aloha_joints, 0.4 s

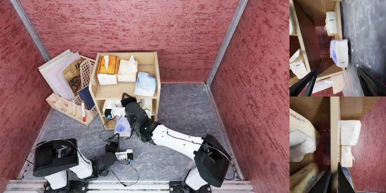R joints 53 86 59 20 31 -86, 350 14 318, 93 37 -9, 8 3 100, 14. L joints -70 102 13 63 -53 70, 229 71 70, 93 -23 -27, -26 8 -96, 93. Camera -139 -87 905, 64 1 -77, 1 -100 0
[-1.215, 1.773, 0.233, 1.101, -0.924, 1.229, 1.00, 0.926, 1.493, 1.034, 0.355, 0.537, -1.500, 0.15]

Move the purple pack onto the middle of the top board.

[-1.177, 1.873, 0.258, 1.195, -0.892, 1.256, 1.00, 0.926, 1.493, 1.034, 0.355, 0.537, -1.500, 0.08]
